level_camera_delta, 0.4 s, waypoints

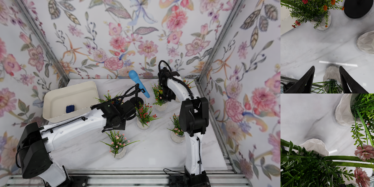R 185 686 510, 19 97 13, 95 -15 -26, 8. L -138 653 323, -16 92 36, 99 16 3, 60. Camera 794, 0 77 64, 100 0 0

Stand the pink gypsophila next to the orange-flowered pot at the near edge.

R501501501500500500492 L500505508502499502501
